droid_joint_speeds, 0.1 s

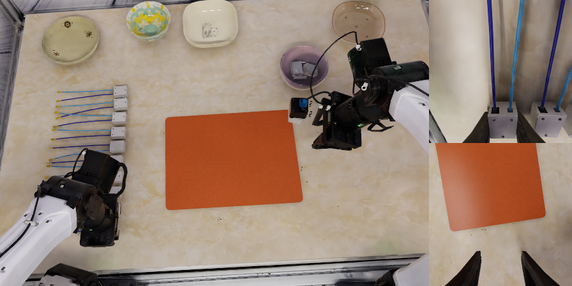R joints 11 100 76 -61 -24 -73, 322 -175 111, 3 41 -91, 100 -9 -1, 49. L joints -14 69 29 -54 0 -107, 140 270 17, -3 1 -100, 100 4 -3, 24. Camera 6 12 853, 37 4 -93, 1 -100 -4

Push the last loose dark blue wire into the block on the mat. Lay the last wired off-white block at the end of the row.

[0.00, 0.00, 0.00, 0.00, 0.00, 0.00, 0.47, -0.03, -0.02, 0.00, 0.00, -0.01, -0.05, 1.00]
